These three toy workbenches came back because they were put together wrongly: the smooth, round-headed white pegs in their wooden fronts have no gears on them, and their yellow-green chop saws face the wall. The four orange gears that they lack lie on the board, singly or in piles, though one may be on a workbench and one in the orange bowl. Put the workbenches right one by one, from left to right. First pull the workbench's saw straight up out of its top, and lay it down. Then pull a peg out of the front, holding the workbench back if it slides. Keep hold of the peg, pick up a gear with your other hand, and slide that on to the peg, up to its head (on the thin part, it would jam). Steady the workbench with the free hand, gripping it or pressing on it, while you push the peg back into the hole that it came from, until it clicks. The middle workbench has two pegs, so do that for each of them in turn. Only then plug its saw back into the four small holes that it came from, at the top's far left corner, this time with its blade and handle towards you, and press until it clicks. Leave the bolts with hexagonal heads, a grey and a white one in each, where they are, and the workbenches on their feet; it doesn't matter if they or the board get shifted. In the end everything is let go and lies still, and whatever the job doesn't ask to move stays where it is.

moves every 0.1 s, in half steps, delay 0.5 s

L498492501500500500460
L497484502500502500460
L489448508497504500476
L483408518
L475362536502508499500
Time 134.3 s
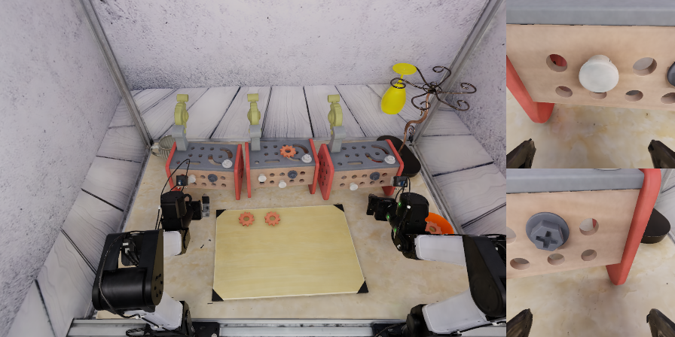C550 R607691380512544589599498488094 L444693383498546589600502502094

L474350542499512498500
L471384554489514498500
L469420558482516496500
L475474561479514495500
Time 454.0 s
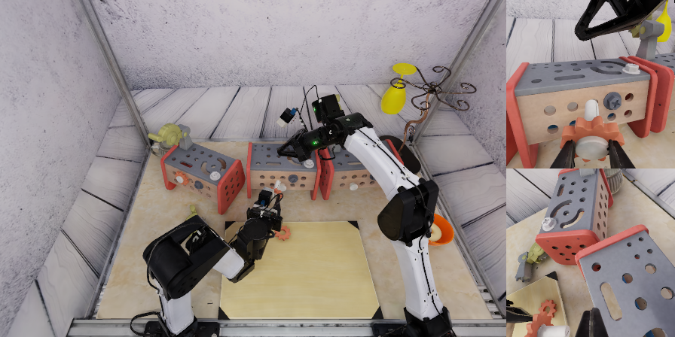C550 R514658400422560520538520590000 L511680372523506597597500477026

R498544521502504493500 L485496516487492500490
R499542518501502494500 L487496510492494499490
R498542517501502494500 L490490507
R498544514498502494500 L495482506501496494490
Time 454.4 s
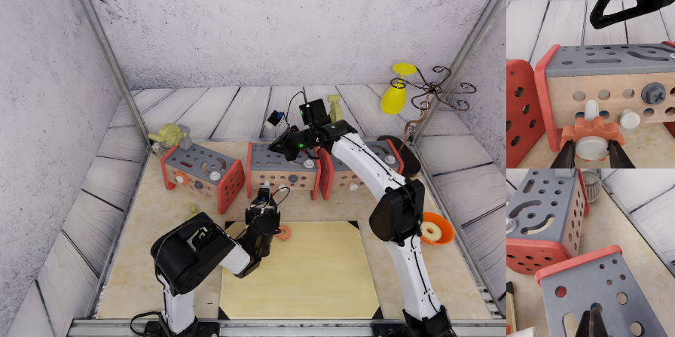C550 R511661407426559532541503591000 L508681377510512599600501490026

R498544514498502494500 L495476506505496494490
R498542511498502494500 L496472508507496492490
R499528508 L496472508505496494490
R500508503 L496478505505498494490
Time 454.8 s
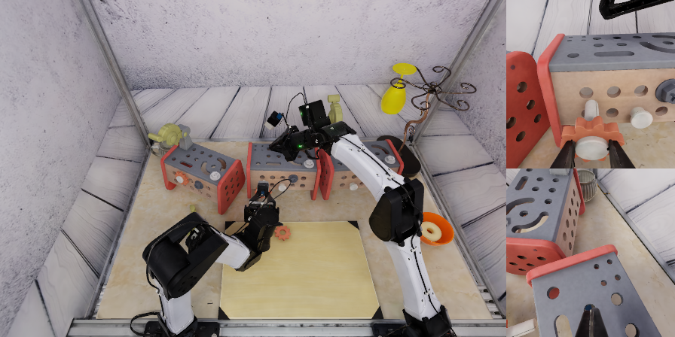C550 R511662409427559534542500591000 L506683379506521598600503493026

R498494501 L497488502
R497492500
R499494498 L497504500
R499494498 L499504498
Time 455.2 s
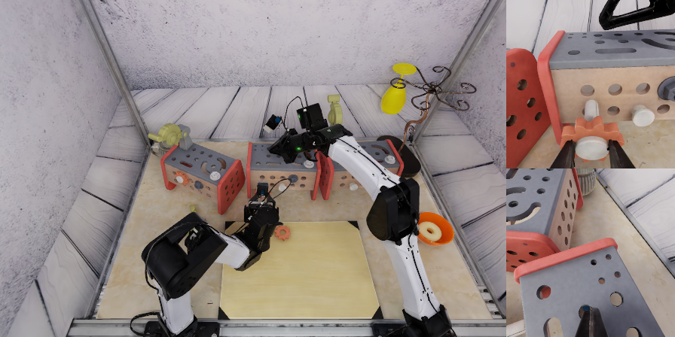C550 R511667410428561533542500591000 L506682379506521598600502494026

R499494498 L499504498
R499494498 L499504498
R499494498 L499506498
R499494498 L499506498
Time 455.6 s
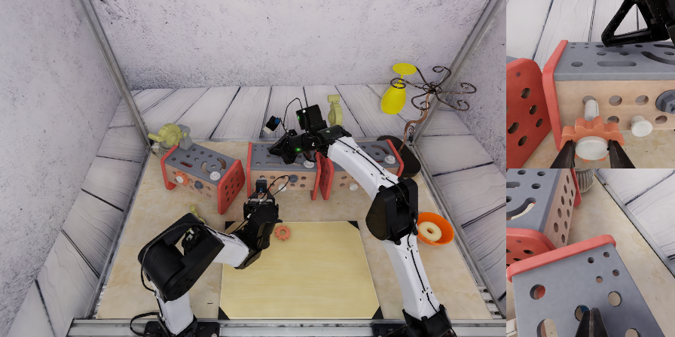C550 R512668411429561534543499590000 L506680380506519598600499494026

R499494498 L499508498
R499494498 L499508498
R500494500 L499510498
R500494500 L497508500
R500494500 L498508501
R500494500 L496508505
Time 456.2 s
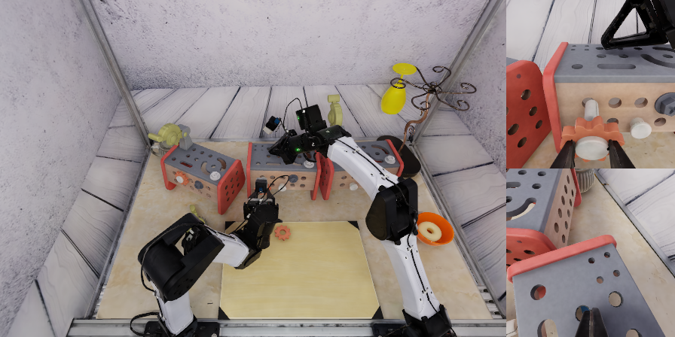C550 R511668411429561534543499590000 L506679380506518598600499494026

R502496499 L495508506
L495508506
L501508504
L504506502
L506506501
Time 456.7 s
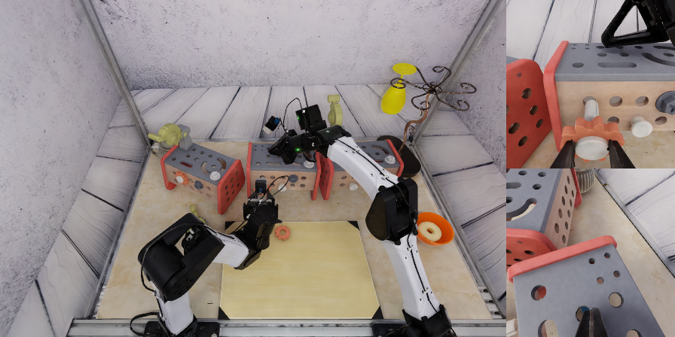C550 R511668411429561534543499590000 L505680380506518598600499494026

L506506501
L506504501
L503504500
hold
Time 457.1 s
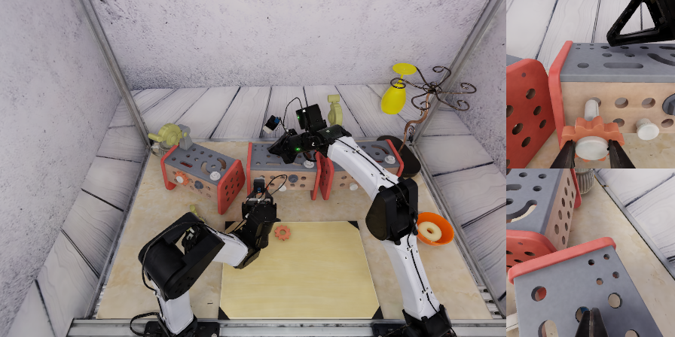C550 R511667411429561534543499590000 L504680380504518598600499496026

hold
hold
hold
hold
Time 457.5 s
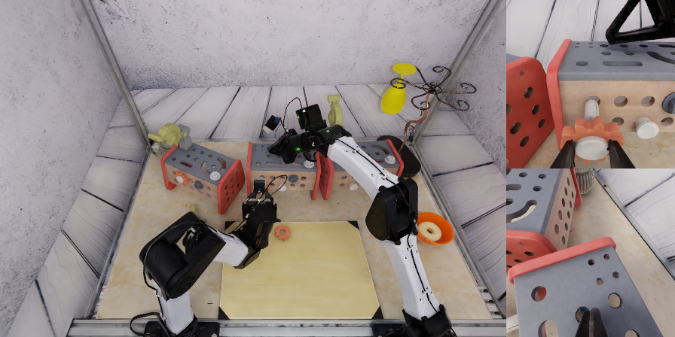C550 R511667411429561534543499590000 L504681380505518598600499495026

R500494500
R500494500
R500494500
R500494500
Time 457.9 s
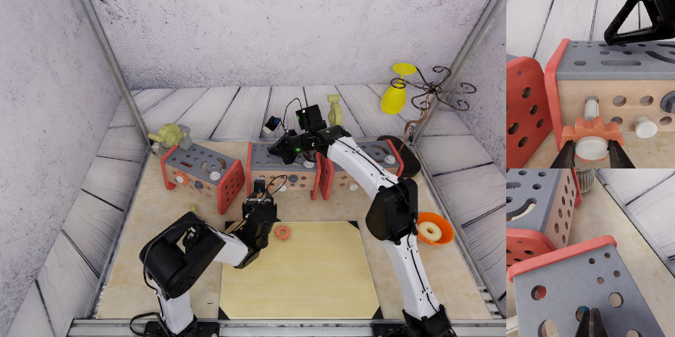C550 R511668410429561534543499590000 L505681380506519598600499494026

R500494500 L501500502
R500494500 L500498503
R500494500 L501498504
R500494500 L502498506
R500494500 L503498508
R500494500 L504498509
R500494500 L506496511
R500494500 L506492511
R500494500 L507490510
R500494500 L507486510
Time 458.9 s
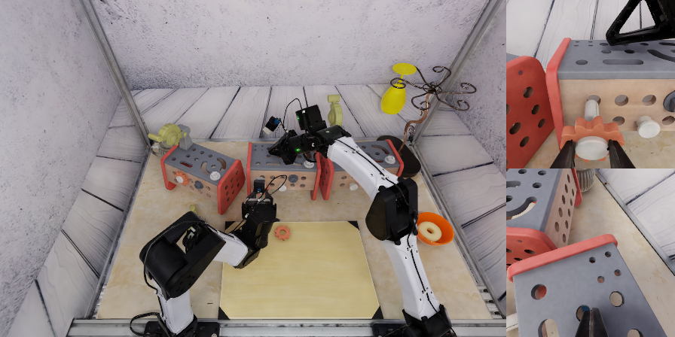C550 R511668410429562534543500590000 L504681381505519598600500495026

R500494500 L509486508
R500494500 L509486508
R500494500 L509484508
R500496500 L508486507
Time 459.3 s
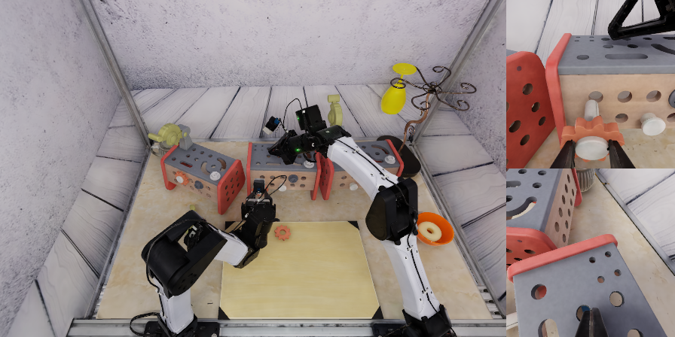C550 R511668410429562534543500590000 L503683381505520598600500495026

R500496500 L505492504
R500496500 L504494502
hold
hold
hold
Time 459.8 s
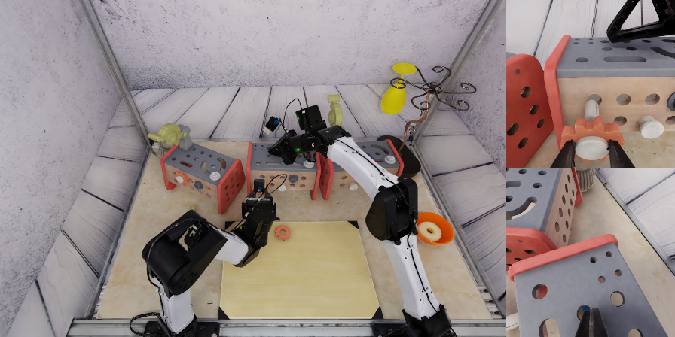C550 R511668410429562534543500590000 L504682382505519598600500495026

hold
hold
hold
hold
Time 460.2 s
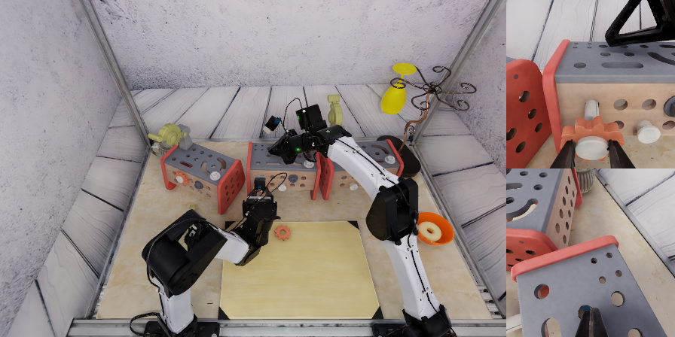C550 R511667410429561534543499590000 L505681382506518598600499494026

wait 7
L500502503
L501502504
L500502507
L500502510
L500502510
L499504508
L498504507
L499502506
L498502504
L498500504
L498500504
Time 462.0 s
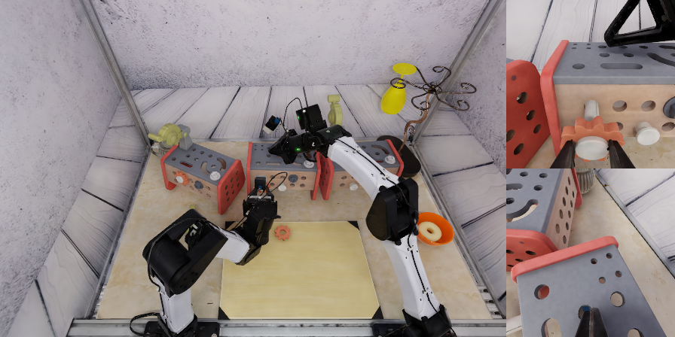C550 R511667410429561534543499590000 L505681383506518598600499494026

hold
hold
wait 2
R498502501
R498504501 L498500501498498501490
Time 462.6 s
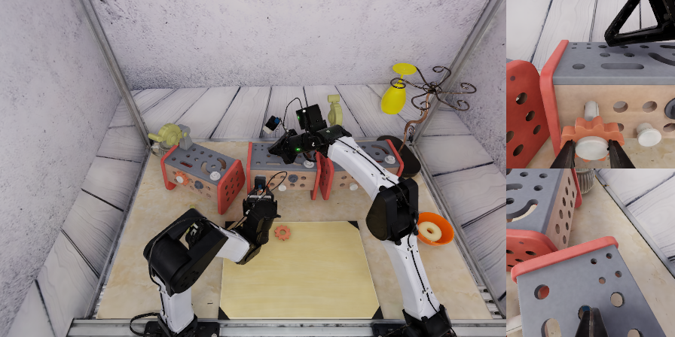C550 R511667410429561534543499590000 L505681384506519598600499494026

R496510501 L500500503494498502490
R494516502 L499498506490498503490
R494536495493500498500 L498496507488498501490
R494554489488500494500 L498494507487498500490
R499590471475498486500 L496496508489500498490
R504620455463498480500 L497496510492500499490
R512654436451498471500 L498498514
R520690416435498463500 L499500516
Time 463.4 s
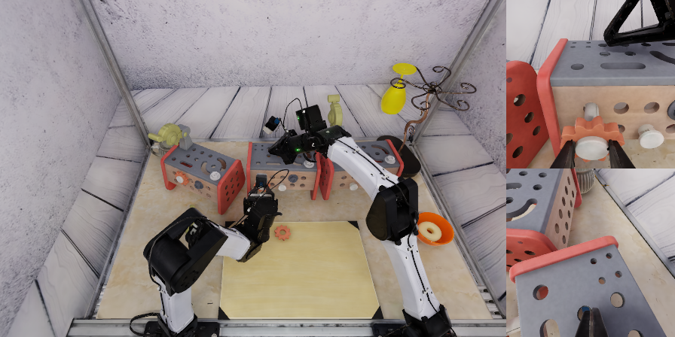C550 R511669410429561534543499591000 L505681385505522598600501495026

R519684418438498464500 L500500517
R519680418439498465500 L500504517
R510638440453498473500 L501502514
R503596463467500482500 L502502509
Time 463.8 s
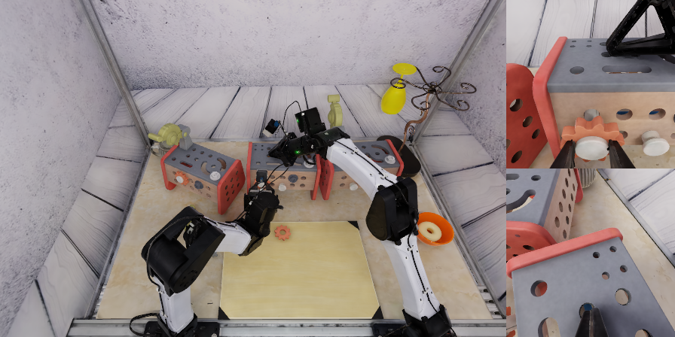C550 R511671410429562533542501591000 L505681387504525597600501495026

R497554480480500490500 L499500506
R492512499496500498500
R489496506501500502500
R490480513508500504500
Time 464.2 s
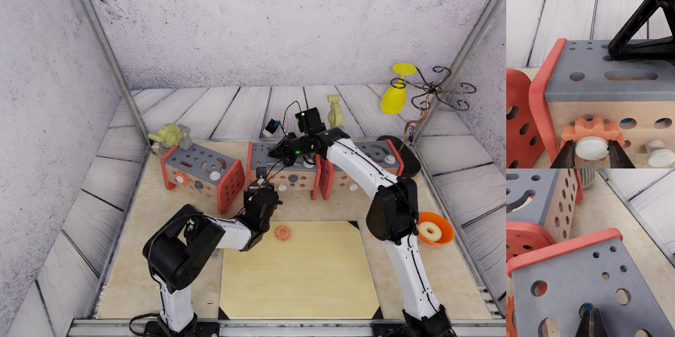C550 R511671410429562533542501591000 L505681390505526596600501495026

R490482513507500502500
R490492510
R490500507
R492514503
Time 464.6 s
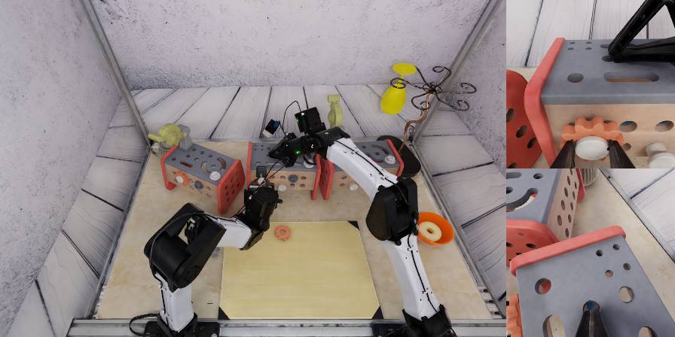C550 R511671409429563532542501591000 L505681391505526596600501495026

R494518502
R494518502
R494518502
R494520502
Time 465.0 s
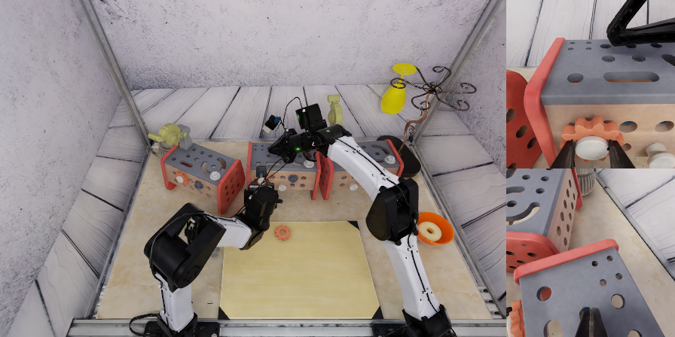C550 R511666410428560534542499591000 L505681391505527596600501495026

R497524502
R501524502
R503516500
R503504500
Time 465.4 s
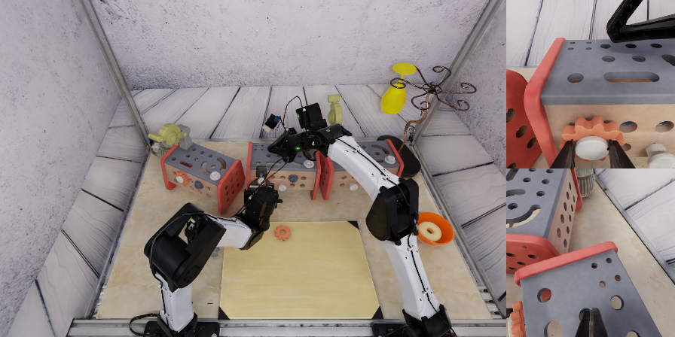C550 R510665410428560535542498591000 L505681391505527596600501495026

hold
hold
hold
hold
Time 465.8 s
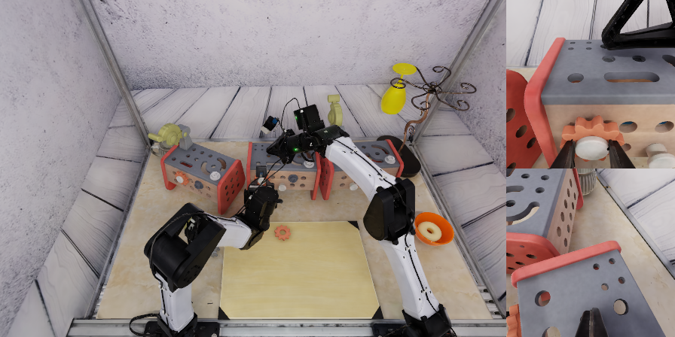C550 R510668410428561533542499591000 L505681391505527596600500495026

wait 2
R503494500 L500500503
R503492500 L500500507
R508486511502510503500 L500498517500498500490
R515478524505518504500 L502498526500496500490
R534476542513538508500 L505498536
R549468556518554511500 L508498541502496499490
R572458556526568518500 L511498544502496499490
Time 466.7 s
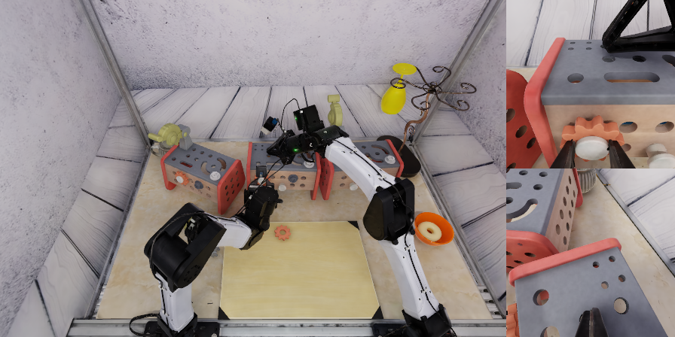C550 R510669410429562533542499591000 L505681391505527596600500495026

R586456556528576524500 L510498547
R598458544530578530500 L508498544500496500490
R607458537529578533500 L503498540
R594464530527564530500 L501500534
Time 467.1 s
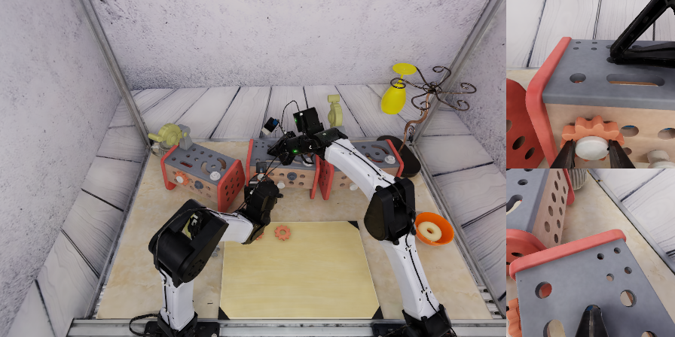C550 R512671413433561542552498585000 L505681397502527596600500498026

R579468523523552525500 L499500528
R554472519519534518500 L498500521
R540476513512524513500 L498500517
R530476510509516508500 L497500510
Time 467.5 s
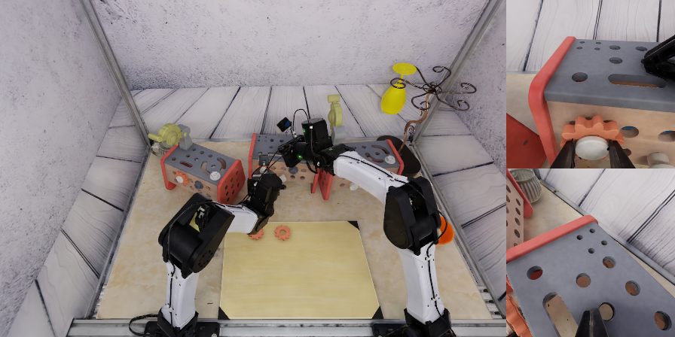C550 R521671416444552565574496567000 L507681403500526596600500500026

R528478507506512505500 L498500507
R524478505505508504500 L498500504
R522478503505508504500 L498500504
R522478503505508504500 L498500504
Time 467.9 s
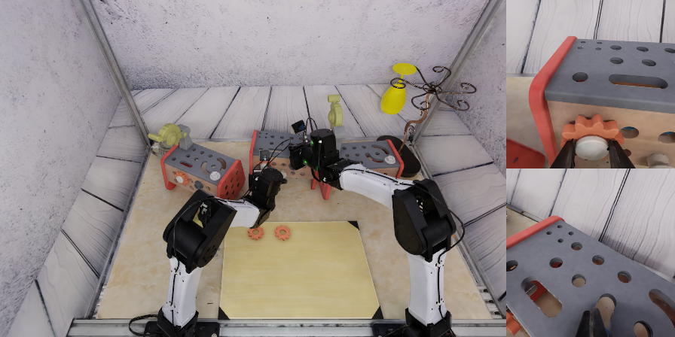C550 R529670418455541579587499550000 L507681407500527596600500500026

R520478503505506504500 L498500504
R517478502505506504500
R511478502504504502500
R503478500
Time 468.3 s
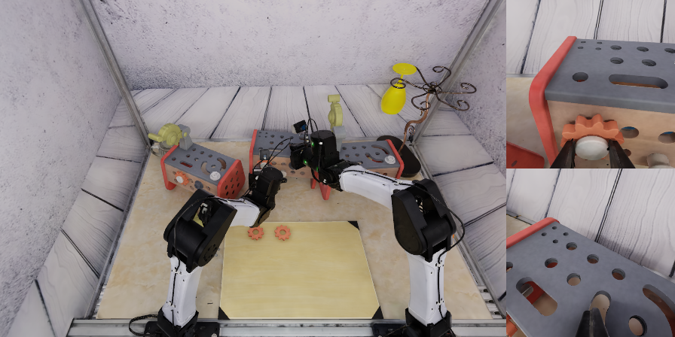C550 R530670419457539581588499547000 L507681408500527596600500500026

R496480498
R494484499
R494492499
R494496499
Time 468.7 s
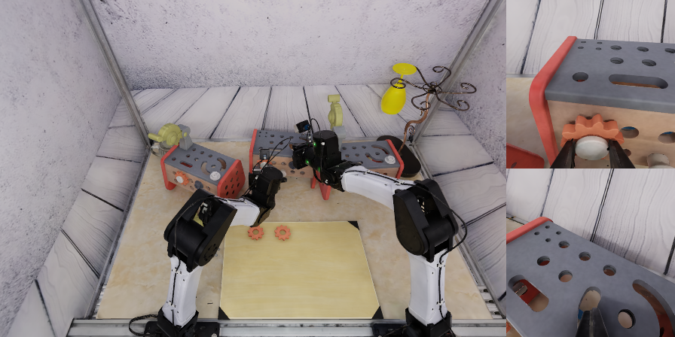C550 R533670420459539583590500544000 L507681408500527596600500500026

R494498499
R496498501
R496498501
R497498502
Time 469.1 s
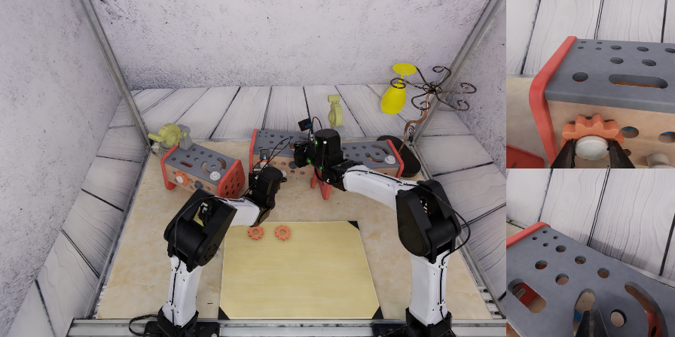C550 R533668419460538583590500544000 L507681408500527596600500500026

R498498501
hold
R498496501
R498492501 L498500501500498500490
R497484510 L500500503500496500490
R496476515 L499498506500492500490
R495474531 L500500510500490500490
R493488540497502500500 L500500510499488498490
R493514548493502498500 L499500508499486498490
R495548554486504495500 L500500507499484498490
R501574554481504492500 L499500506499484498490
R502578553480504490500 L501500504499484498490
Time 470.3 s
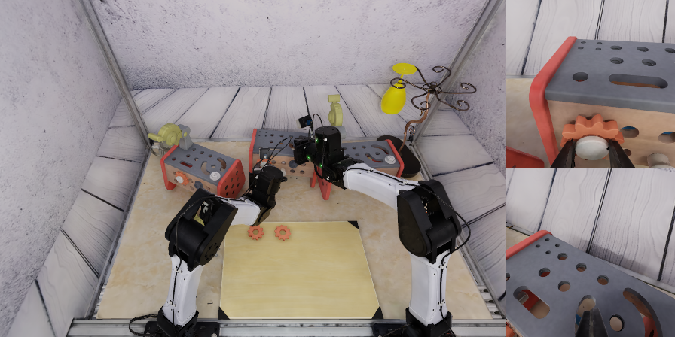C550 R533663421459535584590500544000 L507681409499526597600500501026

R503568550481504492500 L502500506500486500490
R504560549485504494500 L503500510498486501490
R505558546485504494500 L502498523498488501490
R505566546485504494500 L502498533497490500490
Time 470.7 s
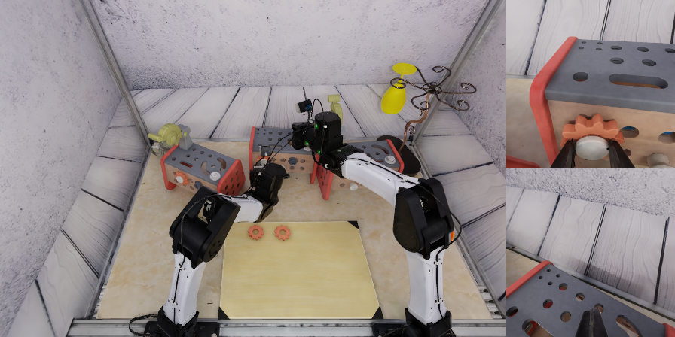C550 R531653428459528587590500543000 L507681412494526596600500506026

R506572545484504492500 L502498543499494498490
R508576544482504493500 L498498551
R510578540482504493500 L498498554
R511576539482504493500 L499498556
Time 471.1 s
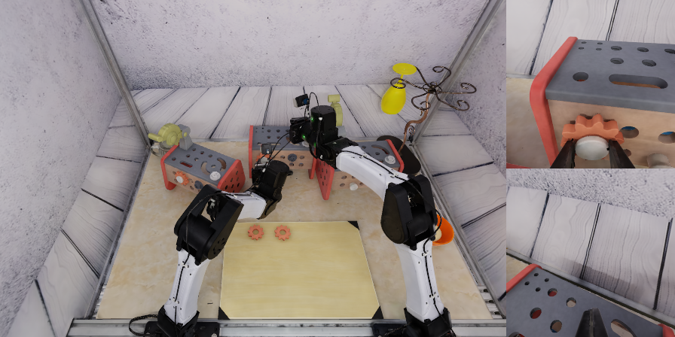C550 R530654436461529587591500541000 L507681415488526596599500513026

R512578536482504493500 L503498555
R512580533484504495500 L507498552
R512588526482502493500 L509496543
R511594522482502493500 L511498534497506502490
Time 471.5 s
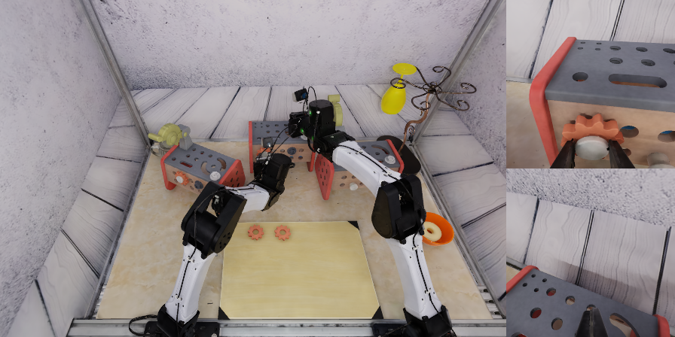C550 R530654443462529588592500540000 L507681424485525596599499516026

R506592515485502494500 L512498523497506502490
R504588512486500495500 L514498519497506502490
R502580509486500495500 L516498511498506501490
R502580509486500495500 L518500507497506500490
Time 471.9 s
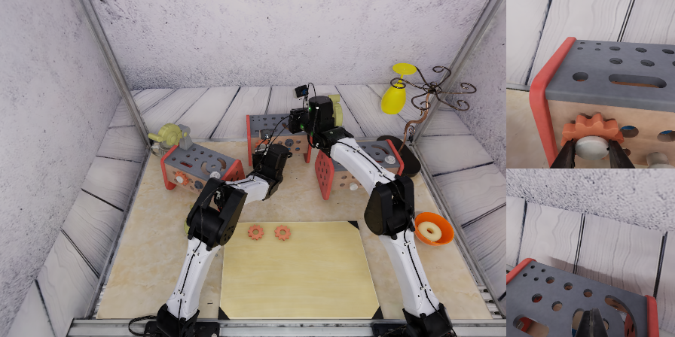C550 R531655448464530588592500538000 L506681433483525595598499518026

R503580508486500495500 L521500502499508498490
R502578509486500495500 L521500502499508498490
R503578508486500495500 L522502499499508498490
R502578509486500495500 L522500499499508498490
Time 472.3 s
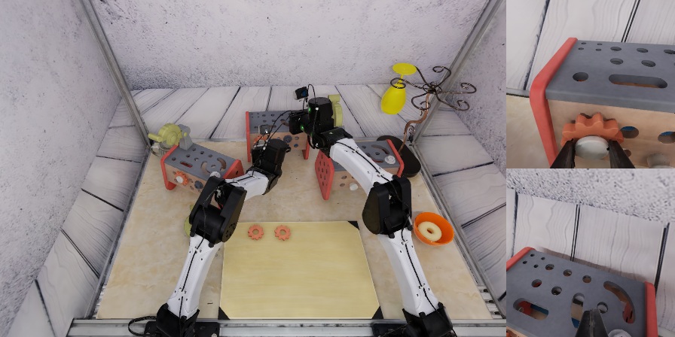C550 R532657449464531588593500538000 L505681437482525595598500519026

R502572506489500496500 L522502499499508498490
R502550503492500496500 L519502498499506498490
R502520499 L519500498499506498490
R500492500 L516502498
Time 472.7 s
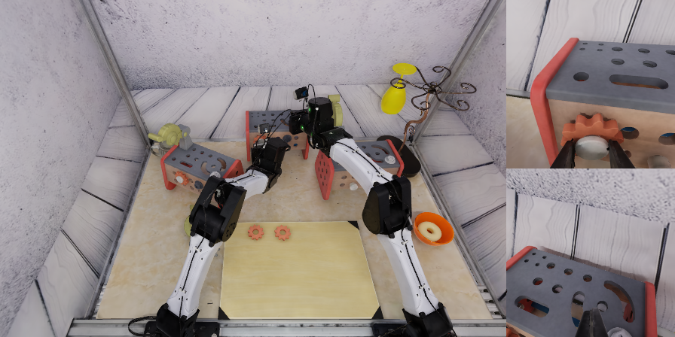C550 R532658449464531588593500538000 L505681437482526595598500519026

R499486498 L512502499
R499486498 L510502500
R500486500 L510502500
R500486500 L509502498
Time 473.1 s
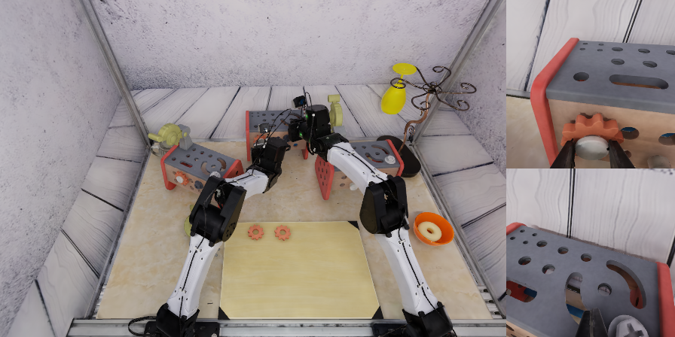C550 R533669449466538586593500537000 L505681437482526595598500519026

R499486498 L507502500
R500486500 L507502500
R500488500 L507502500
R500488500 L507502500
R500488500 L507502500
R500488500 L506502498
R500488500
R500488500 L496500498
R500490500 L496500498
R500490500 L496500498
R500490500 L496500498
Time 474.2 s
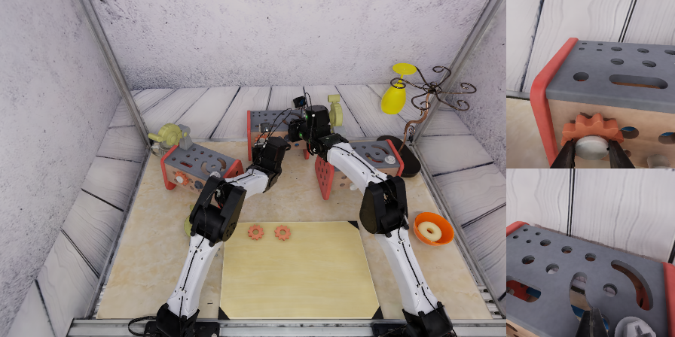C550 R532669449465538586593500537000 L506681438485527595599499516026

R500490500 L496500498
R500490500 L496500498
R500490500 L496500498
R500490500 L496500498
R500494500 L496500498
R500494500
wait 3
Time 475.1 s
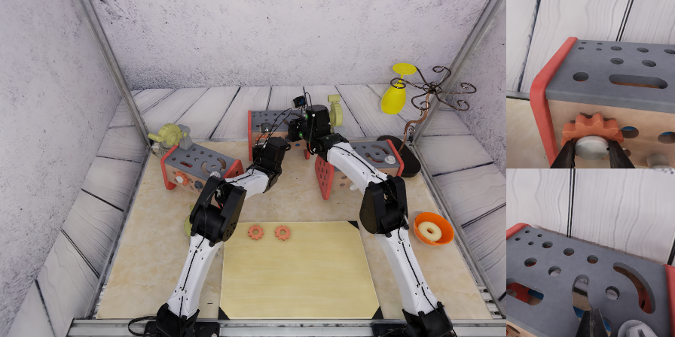C550 R532668450465537586593500537000 L506681438485527595599499516026

hold
hold
R500506500 L497500500501502502490
R501510502 L496500501501504502490
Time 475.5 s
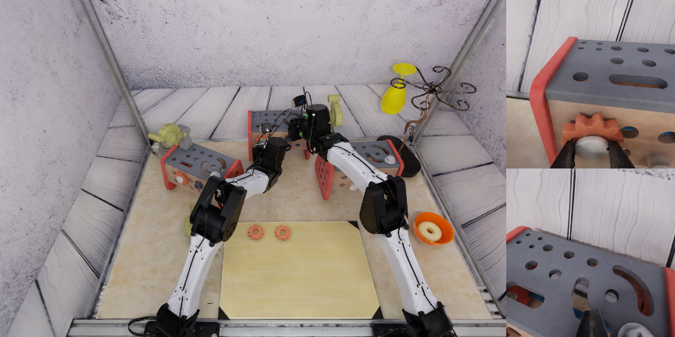C550 R532667450465536586593500537000 L506681438485527595599500516026

R499516506 L496500501500508500490
R500522507 L497500502500512500490
R499542506493500498500 L495498504500516500490
R501568504486500495500 L497498502498520501490
R505622494472500489500 L500498503497524502490
R510680483457500482500 L500498503494526502490
R519754461437500475500 L489498508496520501490
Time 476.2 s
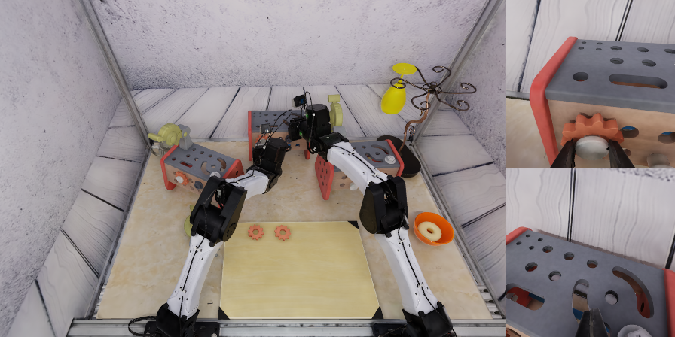C550 R532667450465536587593500537000 L507682438485525596599499516026

R526806441422500468500 L475496513497516502490
R500500500500500500500 L500500500500500500490
R500500500 L500500500500500500490
R500506500
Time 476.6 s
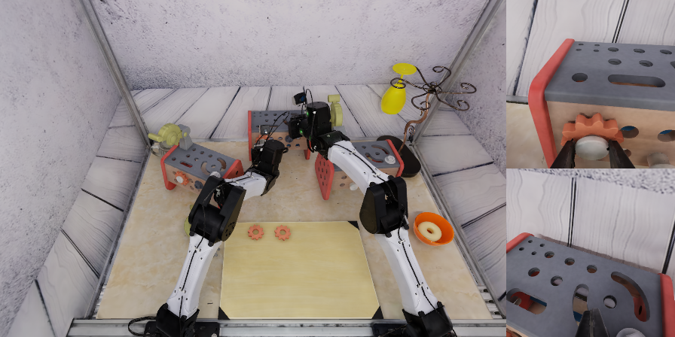C550 R533667449465538586593500537000 L506682438491523597600499510026

R500508500 L492500503
R500508500 L492500503
R500508500 L491500504
R498508501 L491500504
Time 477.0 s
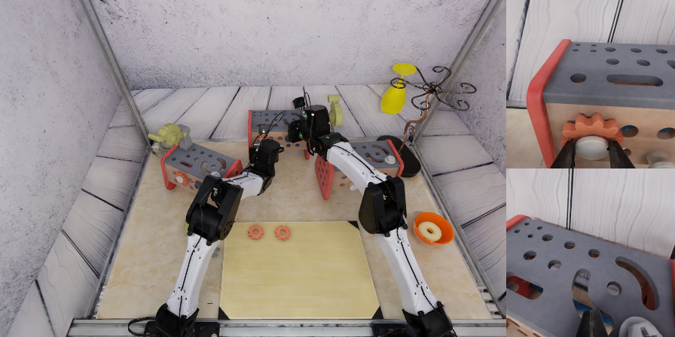C550 R533670449466541585593500537000 L506682439494523597600499506026

R499506506501500502500 L491500504498502501490
R499506508504500502500 L492500503
R498508511 L495498504498504501490
R497510512507500502500 L497498502497506500490
R498522511503502500500 L497498502496506501490
R500536510499502498500 L497498502496508501490
R502566503489502496500 L496498501496508501490
R504590499482502493500 L496498501494508502490
